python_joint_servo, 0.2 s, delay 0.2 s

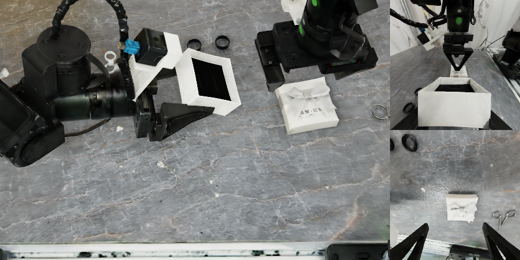R joints 23 92 62 -59 -2 12, 250 -190 81, -1 5 -100, 19 -98 -5, 92. L joints -43 111 28 69 34 8, 230 -46 89, 19 -96 -21, -98 -19 0, 68. Camera -113 -55 692, 42 2 -91, 0 -100 -2
right.servo_j([0.396, 1.607, 1.075, -1.022, -0.043, 0.207])
right.gripper.move(0.092)
left.servo_j([-0.745, 1.945, 0.490, 1.205, 0.585, 0.133])
left.gripper.move(0.068)

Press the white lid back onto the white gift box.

right.servo_j([0.393, 1.579, 1.019, -1.009, -0.006, 0.213])
right.gripper.move(0.093)
left.gripper.move(0.064)
